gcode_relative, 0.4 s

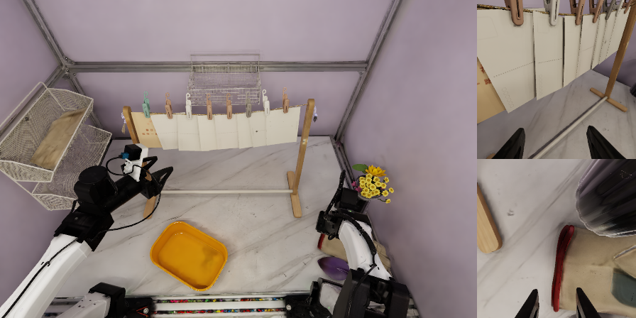R 235 -378 76, 35 -12 -93, -36 -93 -1, 36. L 316 158 332, 78 -60 -17, -61 -79 0, 60. Camera -119 -52 888, 63 -2 -77, -2 -100 1

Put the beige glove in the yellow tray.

T1 G91 G1 X-0.1 Y0.1 Z0.2 A0.1 B0.1 C-0.2 S36.0
T2 G91 G1 X1.1 Y-2.2 Z2.4 A-0.1 B0.0 C-0.7 S59.7
